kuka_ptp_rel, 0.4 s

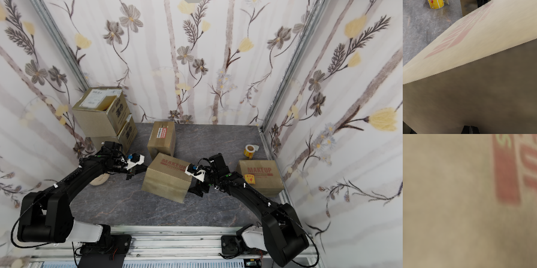R joints 27 75 43 -19 -38 -36, 240 -66 137, 17 77 -61, 97 -23 -2, 90. L joints 0 83 54 -39 64 72, 282 150 177, 13 -90 -42, -99 -10 -10, 0. Camera -111 -86 883, 67 -2 -75, 0 -100 3

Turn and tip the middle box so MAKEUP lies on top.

R: PTP_REL {A1 -0.84, A2 0.72, A3 -2.75, A4 4.75, A5 0.23, A6 -9.09}
R: GRIP(90.5)
L: PTP_REL {A1 -0.79, A2 -1.77, A3 -6.09, A4 9.63, A5 -1.71, A6 2.52}
